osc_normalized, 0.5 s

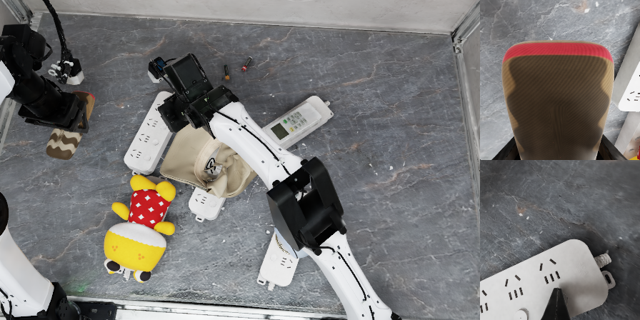R 465 144 45, 31 55 -77, 73 -66 -17, 0. L 386 339 103, -2 -10 -100, -17 -98 10, 62. Camera 60 -44 841, 34 2 -94, 6 -100 0

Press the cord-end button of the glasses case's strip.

[0.003, 0.002, 0.250, 0.015, -0.026, 0.003, 1.00, 0.009, -0.054, 0.000, 0.000, 0.001, -0.025, -0.17]
